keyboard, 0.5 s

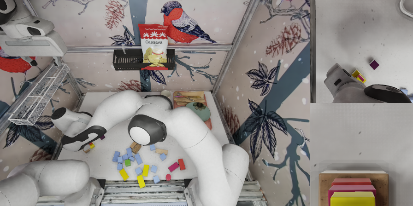R -440 790 376, -2 100 1, -69 -2 73, 55. L -415 302 456, 0 100 -3, 100 0 -1, 78. Camera 881, 0 76 65, 100 0 0

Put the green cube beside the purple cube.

R> d67 r26 s22 e7 x6
